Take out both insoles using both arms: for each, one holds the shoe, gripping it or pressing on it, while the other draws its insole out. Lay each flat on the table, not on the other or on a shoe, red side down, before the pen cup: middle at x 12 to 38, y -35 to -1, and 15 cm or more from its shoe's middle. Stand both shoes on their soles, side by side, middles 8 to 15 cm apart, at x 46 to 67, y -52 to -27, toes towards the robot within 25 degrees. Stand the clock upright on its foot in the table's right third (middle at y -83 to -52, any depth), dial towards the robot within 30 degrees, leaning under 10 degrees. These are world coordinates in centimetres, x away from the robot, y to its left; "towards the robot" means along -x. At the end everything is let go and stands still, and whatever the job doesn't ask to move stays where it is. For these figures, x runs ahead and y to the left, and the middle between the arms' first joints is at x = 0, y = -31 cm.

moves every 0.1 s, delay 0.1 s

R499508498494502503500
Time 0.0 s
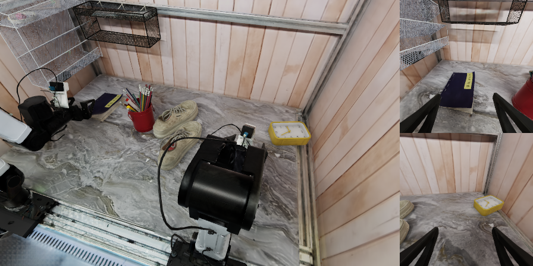C547 R538628362544514589590499456093 L379625413521514597598495480093

R497515495489503505500
R480510496481504509500
R463503500476504513500
R444501503468504517500
R437514499459506520500
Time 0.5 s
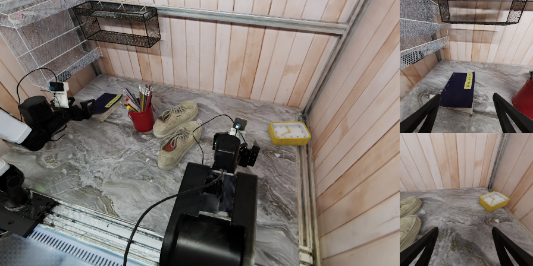C547 R528623364540526588591501458093 L379625413521514597598495480093

R432533491448507521500
R427537485442508521500
R425530482441508520500
R424524480442509520500
R427520479445509518500
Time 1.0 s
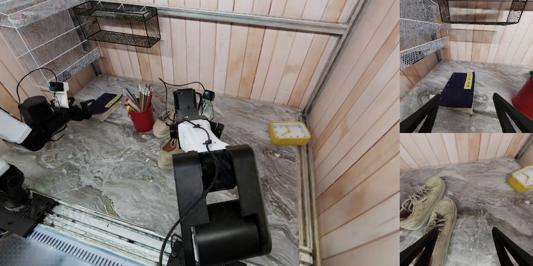C547 R494623374524575562591505459093 L379625413521514597598495480093

R432518478448508517500
R454516472458507512500
R472512470467506508500
R490508468477504504500
R497504474485503501500
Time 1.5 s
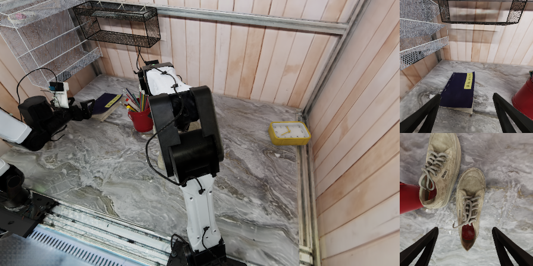C547 R474626376510596528588504453093 L379625413521514597598495480093

R500503480490502500500
R501501486493501499500
R501501489494500499500
R501500491495500498500
R501500493496500498500
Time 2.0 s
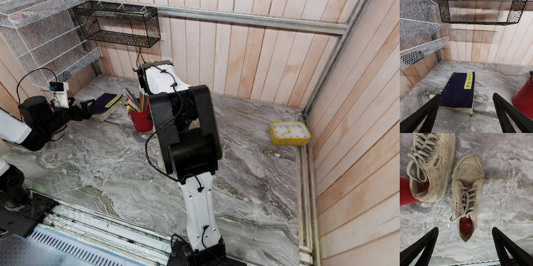C547 R473627372509598519587501452093 L379625413521514597598495480093

R500501495
R501501496
R501501499
hold
hold
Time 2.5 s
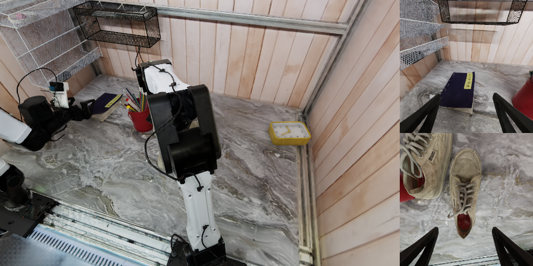C547 R473627370510598516588499452093 L379625413521514597598495480093

hold
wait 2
R498502507504500501500
R495505513506500502500
R494516514506499502500
R495528511504498501500
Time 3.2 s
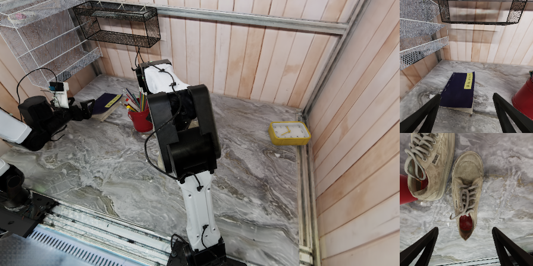C547 R472627373509598520588502452093 L379625413521514597598495480093

R497538506
R498542505
R499540504501498500500
R501538504500498500500
R501531504
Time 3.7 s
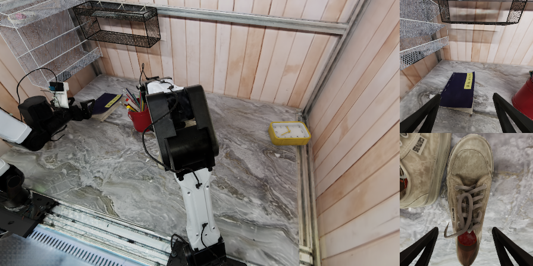C547 R472641373509598518588501452093 L379625413521514597598495480093

R502527504
R502522502500499500500
R503520500
R503516499
R504514497499499499500
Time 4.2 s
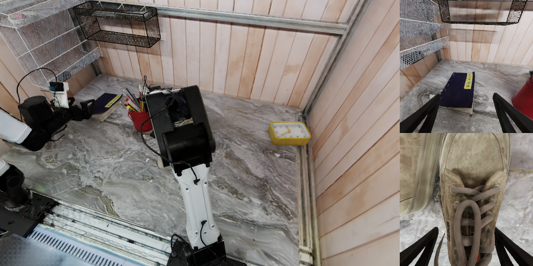C547 R472650373509598518588500452093 L379625413521514597598495480093

R503509499
R504508499
R504506498
R504505498
R504505498
R504506498
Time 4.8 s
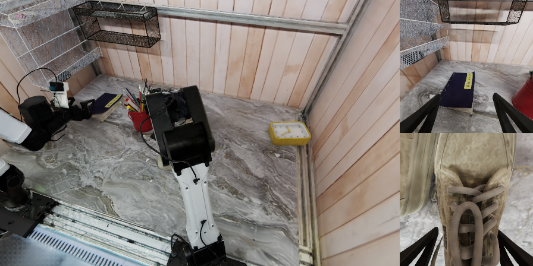C547 R472651373510598518588500453093 L379625413521514597598495480093

R503505498
R503503499
R502501500
hold
hold
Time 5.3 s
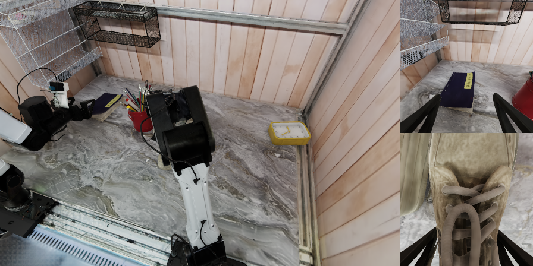C547 R473652373510598517588499453093 L379625413521514597598495480093

hold
hold
R500500498499500500460
R501500497498500500460
R502498494497501500460
R503494492496501499460
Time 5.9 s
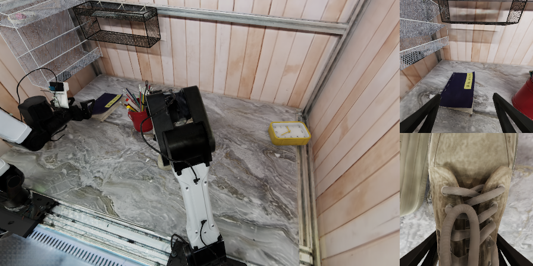C547 R473652373510598517588499453079 L379625413521514597598495480093

R504487491496506499460
R505479490496511499490
R501473486498523500490
R495468486501533500490
R482470485504538501490
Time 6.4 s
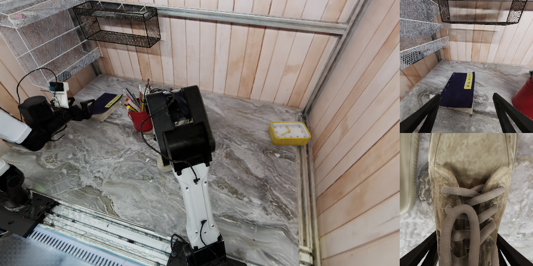C547 R474650369513599511582495444079 L379625413521514597598495480093

R470471484507539500490
R466478486508534501490
R469483488507529501490
R480491495506522500490
R488497499505516500490
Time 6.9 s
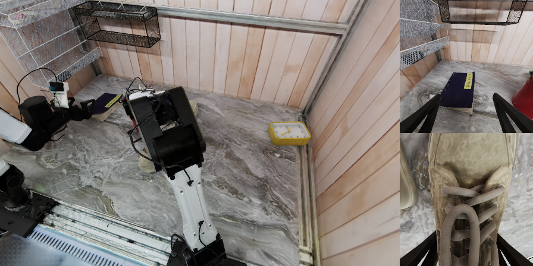C547 R462647362515598508557498418079 L379625413521514597598495480093

R496502501504511499490
R499504502503507498490
R500506501503504498490
R501507500502502498490
R501504500502501498490
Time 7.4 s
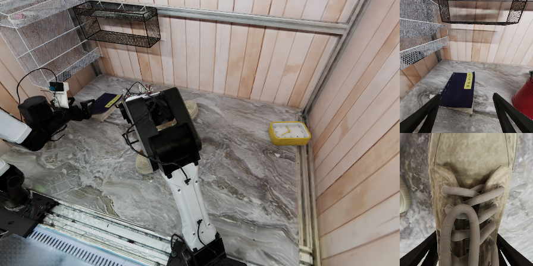C547 R461651361516598507548498412079 L379625413521514597598495480093

R500501501502501498490
R501501501
R501502501
hold
hold
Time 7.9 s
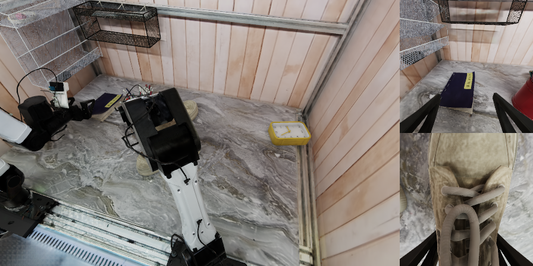C547 R461652361518598508548499412079 L379625413521514597598495480093

hold
hold
R501501498499500499515
R502500496498500498515
R504496494497500497514
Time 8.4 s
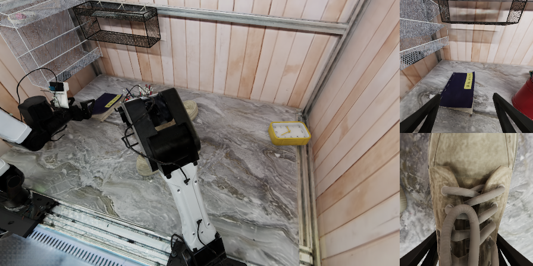C547 R460652361518598508548499412085 L379625413521514597598495480093

R507491492496500497500
R510480493496499496500
R511470495496497496500
R513457504500494496500 L499512498495500502500
R515449511503491496500 L497524497490499505500
